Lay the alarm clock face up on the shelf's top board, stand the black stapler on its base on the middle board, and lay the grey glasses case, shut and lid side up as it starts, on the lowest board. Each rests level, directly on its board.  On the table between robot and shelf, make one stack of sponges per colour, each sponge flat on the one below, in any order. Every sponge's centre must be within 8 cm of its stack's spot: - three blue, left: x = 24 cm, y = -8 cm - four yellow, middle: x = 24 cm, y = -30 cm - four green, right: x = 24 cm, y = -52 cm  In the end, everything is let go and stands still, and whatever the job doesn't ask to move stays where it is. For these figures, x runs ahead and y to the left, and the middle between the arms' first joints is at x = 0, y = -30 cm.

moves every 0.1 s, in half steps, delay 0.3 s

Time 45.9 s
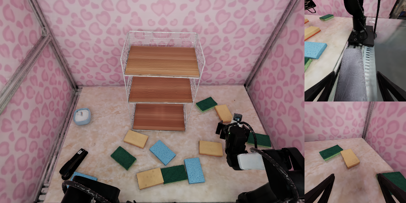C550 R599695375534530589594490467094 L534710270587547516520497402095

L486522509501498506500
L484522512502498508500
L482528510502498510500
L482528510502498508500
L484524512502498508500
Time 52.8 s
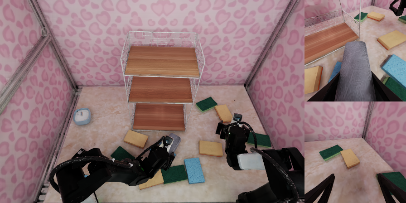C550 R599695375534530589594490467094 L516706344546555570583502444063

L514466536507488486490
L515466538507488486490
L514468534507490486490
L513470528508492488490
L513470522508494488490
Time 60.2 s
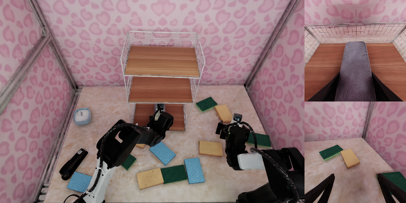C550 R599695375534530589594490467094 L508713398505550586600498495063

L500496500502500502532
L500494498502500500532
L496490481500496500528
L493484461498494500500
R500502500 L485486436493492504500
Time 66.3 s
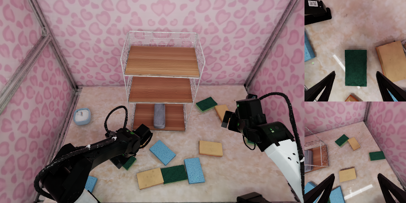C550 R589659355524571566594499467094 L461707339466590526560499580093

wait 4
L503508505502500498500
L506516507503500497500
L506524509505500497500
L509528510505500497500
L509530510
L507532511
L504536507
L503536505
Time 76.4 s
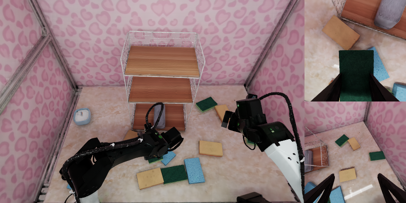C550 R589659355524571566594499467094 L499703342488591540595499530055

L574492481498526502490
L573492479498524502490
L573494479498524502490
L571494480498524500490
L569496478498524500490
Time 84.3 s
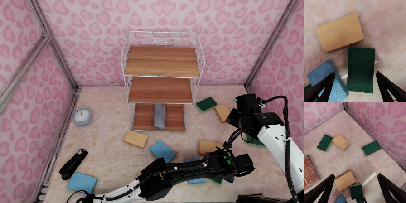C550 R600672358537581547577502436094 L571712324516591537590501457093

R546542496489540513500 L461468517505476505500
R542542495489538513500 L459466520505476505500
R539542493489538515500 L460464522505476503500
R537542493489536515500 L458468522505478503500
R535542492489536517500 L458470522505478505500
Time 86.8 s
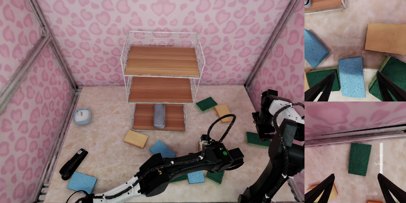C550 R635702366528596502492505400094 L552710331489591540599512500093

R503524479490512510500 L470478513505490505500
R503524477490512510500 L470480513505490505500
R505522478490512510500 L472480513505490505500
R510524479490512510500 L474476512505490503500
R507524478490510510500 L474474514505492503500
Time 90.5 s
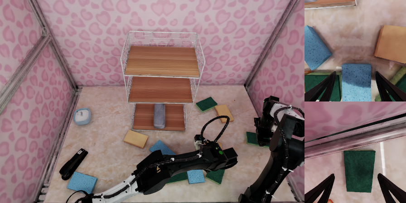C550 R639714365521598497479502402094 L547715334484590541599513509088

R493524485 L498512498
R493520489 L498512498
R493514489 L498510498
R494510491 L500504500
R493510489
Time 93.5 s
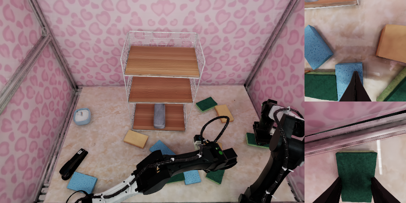C550 R637716361519598494481497402054 L546715333483590541598515509000

R462482488506472499490 L457446526507498486500
R463482490506472499490 L456458522506500488500
R458480489508470498490 L447468520506500490500
R463482492506476499490 L454472515505500493500
R459480491506474499490 L452464521506500490500
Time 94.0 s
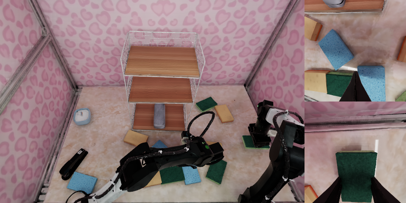C550 R628711356520598497498497400054 L531709335480590539598516513000

R458482489506472501490 L452462523508500488500
R448486477504468501490 L431466520506500490500
R446484478506466501490 L427466523506498490500
R445482482506466501490 L434468523508498490500
R447484481506466501490 L437474523508500490500
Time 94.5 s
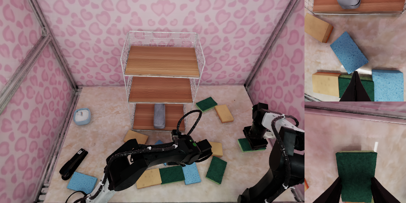C550 R621710351521598500513497401054 L518708336479590538598517514000

R447486483507468503490 L439478522506500492500
R449488483507468503490 L437480523506500492500
R449490483507470503490 L439480522506500492500
R449490485505470503490 L441482520508502492500
R449492485505470503490 L445484519508502492500
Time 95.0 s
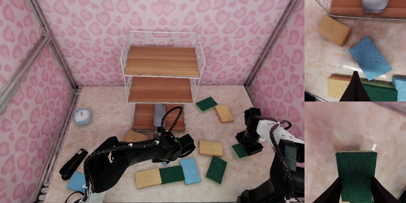C550 R611709345521598503532496405054 L503706339478590537597517518000

R451492484505470503490 L447486520508502492500
R452494480505472505490 L447488520509502494500
R452494480505474505490 L449488520507502494500
R453494482503474505490 L451490519507502494500
R453494482503474505490 L451490519508502492500
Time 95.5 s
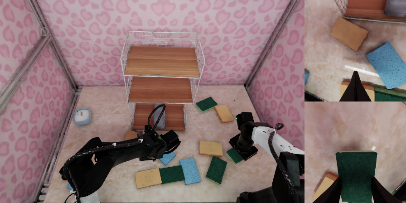C550 R602708340520598507548497412054 L489706341476590536597517520000

R454496480501474504490 L453492519508502492500
R454496478503476503490 L455492517508502492500
R456496479501476504490 L459492520509502494500
R458496479501478504490 L461496517507502494500
R461496480501478504490 L461496517507502494500
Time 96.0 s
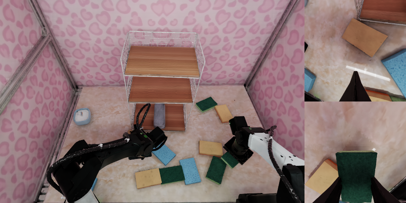C550 R595708336518598511561498420054 L477706342476590536596517522000

R460498478501478504490 L461496517509502494500
R462498478501478504490 L461496517509502494500
R463498480503480505490 L463496519509502494500
R463498482503480505490 L465496518509504494500
R463498482501480504490 L467496518511504493500
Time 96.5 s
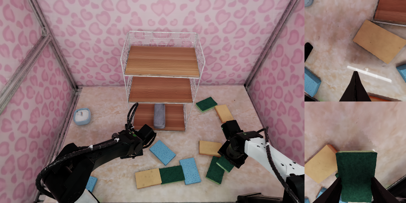C550 R587707333517598514571498429054 L467708344475590535596518524000

R463498482501482504490 L469496517511504493500
R465500481501482504490 L470496519511504493500
R467500483503484505490 L472498521511502493500
R466500485503486505490 L472500521511502493500
R467502489503486505490 L474500520511502493500
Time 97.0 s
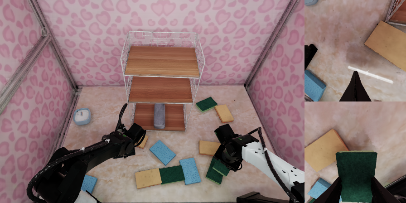C550 R581707329515598516580498439054 L458709344474590534595518525000

R465506490503486505490 L476500522513502493500
R470510493505488505490 L481504523515502494500
R473514498506490507490 L483506522515502494500
R481508504508496506490 L493500522515502494500
R485510506508498506490 L497500521513502495500
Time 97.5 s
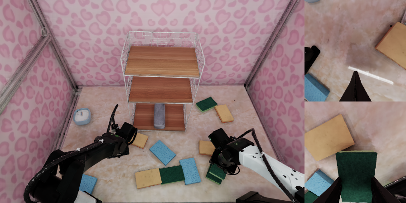C550 R576709326513598517586497448054 L451712346474591534595517527000

R485510506506498507490 L500502518513502495500
R488514503505498505490 L497508513509502496500
R489508505503498505490 L496508511507500496500
R490508502 L498508511507500496500
R492510500501500504490 L499510506506502499500
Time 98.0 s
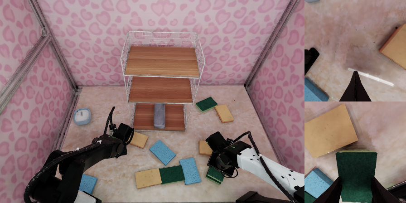C550 R574711325512598518587498451054 L449714347475590536595516527000

R493512495 L496514501
R493512495 L497512503504502499500
R492508500 L499508506
R490504502 L500502510
R490502502 L500500510506500499500
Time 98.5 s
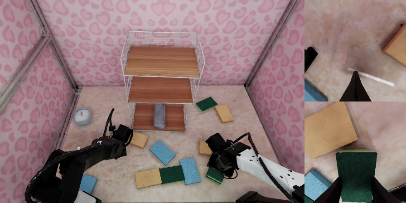C550 R574713324512598518587498451054 L448716346475590535595516527000

R492502502 L500500510506500499500
R492502502 L500500510506500499500
R492502502 L500498508506500499500
R492502500 L499498506
R494502499
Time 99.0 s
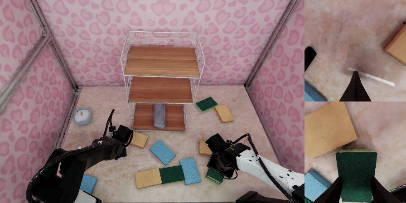C550 R574713324512598518587499451054 L448717346475590535595516527000

hold
hold
hold
hold
hold
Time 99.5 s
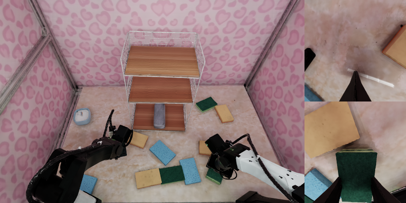C550 R573714324510598518587500451054 L449717347476590537595515527000

R502498500498500498540 L498498498500500500540
R502496500498500498540 L498498498500500500540
R505484497497498497534 L508496488498494498540
R506472492495498497500 L518492479495486497540
R506456515502500498500 L531484474493484497540
R502440543508504500500 L542478476493482497530
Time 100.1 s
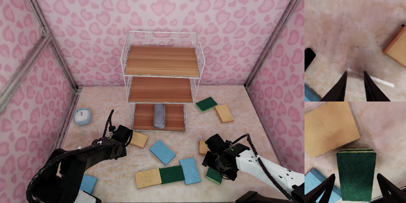C550 R573714324510598518587500451092 L448717347475590536595515527042

R504440571515508501500 L545474483495482495514
R509448584514512499500 L542478484495480497505
R512470563509508496500 L525490484494484499500
R515476564509508496500 L527492484492486500500
R517474574511510495500 L532492487492486500500
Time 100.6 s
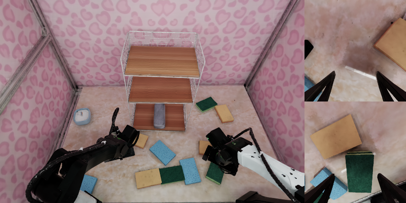C550 R573707329510598520586502448093 L455714344476591533594512533093

R517470593513514495500 L545488490493486497500
R517470601517514494500 L549486489495486495500
R516474597517514492500 L546488485493484495500
R519478592515514493500 L545490483491484496500
R519480590515516493500 L546494485491484496500
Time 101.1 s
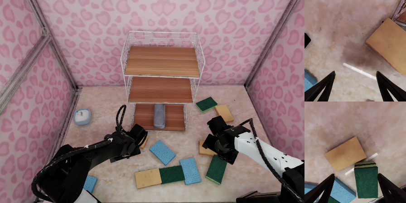C550 R575704341512597521581503441093 L462711343476592531592511539093

R521482590515516493500 L544494486491484496500
R520484586515516493500 L542496484491486496500
R522486585515516493500 L542496484491486496500
R521486583513516493500 L542496484491486496500
R521488581513518493500 L542496486491486496500
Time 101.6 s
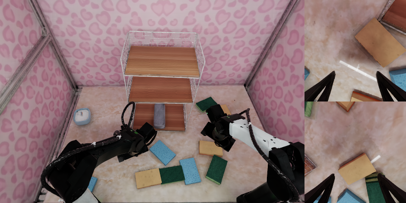C550 R576703356515596524576504435093 L471709343478593529589507545093

R520488579512516491500 L542498486491486498500
R521490575512516491500 L540500487491488498500
R523490573512516491500 L540500487489488498500
R525490572512516491500 L538500487489488498500
R524490570512516491500 L538500487491488498500
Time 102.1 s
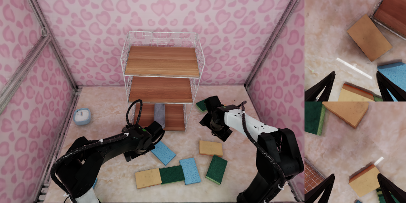C550 R577704370519595527571505430093 L479707343480594527586504551093

R524490568510516491500 L536502486491488498500
R523492566510516491500 L533504484489490498500
R523492564510516491500 L534504488489490498500
R524494558508516490500 L534504488490490500500
R523494556506514490500 L534504488490490500500
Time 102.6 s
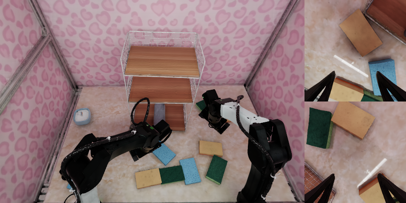C550 R578704381523593529566507425093 L486706344481595525583502556093

R522496552506514490500 L534504486490490500500
R524496550506514490500 L532506487492490500500
R525498548504514489500 L530506487492490500500
R525498548504514489500 L530506487490490500500
R525498546504514489500 L530508489490492500500
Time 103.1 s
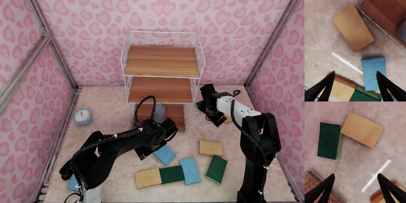C550 R578705392526591531561510421093 L493705345483596523580500560093

R524498542504514489500 L528508489490492500500
R523498540504514489500 L527510485490492500500
R523498540504514489500 L527508485490492500500
R525500537502514489500 L528508487490492500500
R525500537502514489500 L528508487490492502500
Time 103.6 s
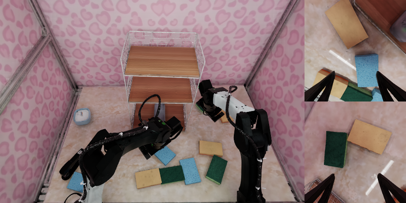C550 R579705400530590532556510418093 L499705346485597521577498563093

R526502535502514489500 L526510488490492502500
R526502533502512489500 L526512486490492502500
R526502531502512489500 L524512486490494502500
R526502531502512489500 L524512486490494502500
R525500529502512489500 L522512487492494502500
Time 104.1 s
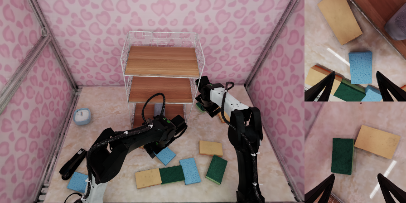C550 R579706408533589532552511415093 L504705348487597520575496566093

R524502523500510490500 L519512485490494502500
R525502519500510490500 L517512486490496502500
R525502511500508490500 L513512485491496504500
R525500511500508492500 L509512484493498504500
R522500515502506491500 L509512484493498504500
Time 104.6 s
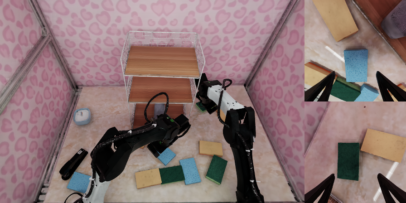C550 R579707414535588532549512414093 L508705349488597519572495569093

R521498522504506491500 L511512485493498504500
R522500517504506491500 L511512487493498504500
R523500511502506491500 L509512486493500504500
R522500507500504492500 L504514483491500506500
R522500507500504492500 L504512483491500506500
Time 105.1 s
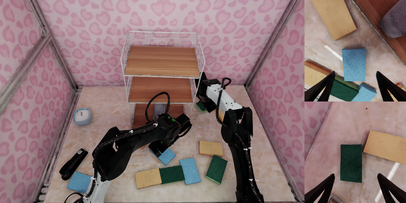C550 R579707417536587533548513413093 L509705349489597519572494570093

R522500505500504492500 L504512483491500504500
R521500503500504492500 L504512483491500504500
R519500504501504494500 L502510483493500504500
R515500503 L500506490
R507500503 L499502494
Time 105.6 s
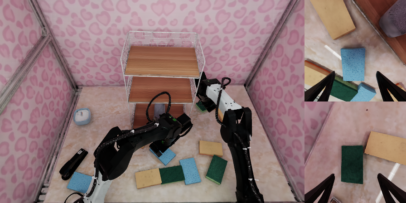C550 R579707417537587533547513413093 L510706349488598518572495570093

hold
hold
hold
hold
hold
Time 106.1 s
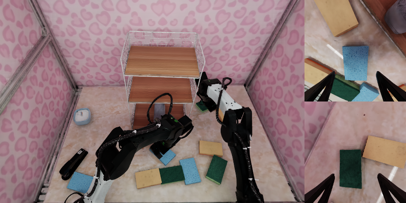C550 R582707418540586532546512412093 L510707347487598516572499570094

hold
R497506507498500500500 L503508503
R499512515 L506518507503500497500
R499516521 L506526507
R498520519 L506532507
R498522519498498500500 L501536504
R500522516500500500500 L500538502
R502524510500500500500 L498538500
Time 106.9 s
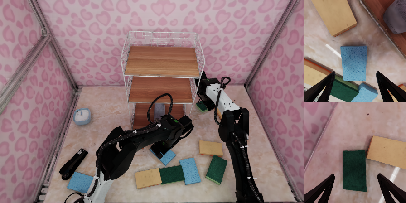C550 R581708421540585533546513412093 L511708348488598517571497570094

R501524512 L498536500
R502516508 L498528500
R502516508 L498526500
R503514505 L496526501
R503516503 L496528499
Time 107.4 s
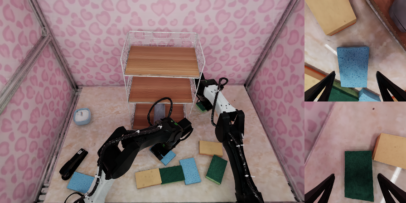C550 R580713424540586533546513412093 L511713348488598516571497570094

R505520497 L493528497
R505518495498500500500 L493526495498500502500
R505508495498500500500 L491524496
R503500497 L493520495
R503500497 L493518495
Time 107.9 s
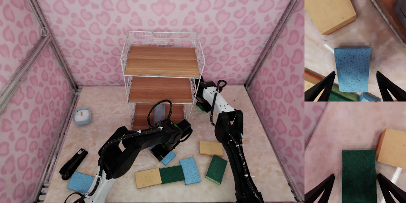C550 R580718424540586532546512412093 L511716348488598517571497570094

R503500497 L493514497
R503500497 L494514499
R503500497 L493512497
R503500497 L495510497
R503500497 L498506498
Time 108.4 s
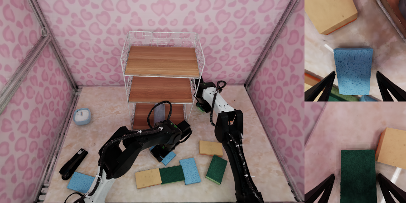C550 R580718424541585532546511412093 L511717347488598516571497570094

R503500497
R503500497
R503500497
R503500497
hold
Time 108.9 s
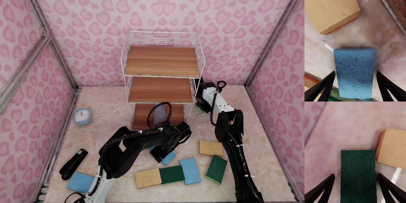C550 R580718424541585533546512412093 L510718347488598516571497570094

hold
hold
R497500497
R495502497
R495502497498498500460 L500500500498500502460
